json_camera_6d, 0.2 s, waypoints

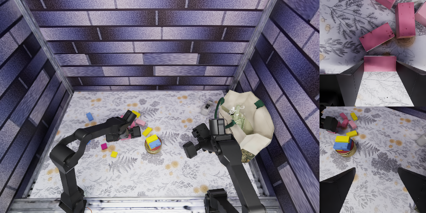R 166 162 793, -33 8 94, 86 -38 33, 82. L -203 177 982, -7 35 93, 98 -14 13, 55. Camera 888, 0 -64 -77
{"right": {"position": [0.166, 0.162, 0.793], "rotation": [-0.381, -0.923, -0.059, 0.863, -0.378, 0.334], "gripper": 0.082}, "left": {"position": [-0.203, 0.177, 0.982], "rotation": [-0.179, -0.925, 0.336, 0.981, -0.143, 0.128], "gripper": 0.055}}

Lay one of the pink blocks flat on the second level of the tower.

{"right": {"position": [0.166, 0.162, 0.793], "rotation": [-0.383, -0.922, -0.060, 0.863, -0.380, 0.334], "gripper": 0.081}, "left": {"position": [-0.203, 0.172, 0.975], "rotation": [-0.179, -0.924, 0.337, 0.981, -0.142, 0.129], "gripper": 0.050}}
